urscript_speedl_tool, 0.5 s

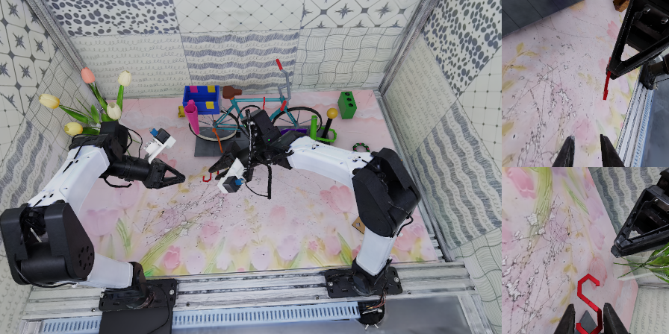R -100 685 391, -85 51 -13, -51 -74 43, 21. L -202 682 375, 79 60 11, 52 -58 -63, 20. Camera 858, -1 86 51, 100 1 0

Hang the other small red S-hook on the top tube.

speedl(in_tool([0.002, -0.001, 0.001, 0.00, 0.00, 0.00]), a=5) # right
rq_move(255) # right
speedl(in_tool([-0.002, -0.002, 0.029, -0.16, -0.11, 0.02]), a=5) # left
rq_move(196) # left
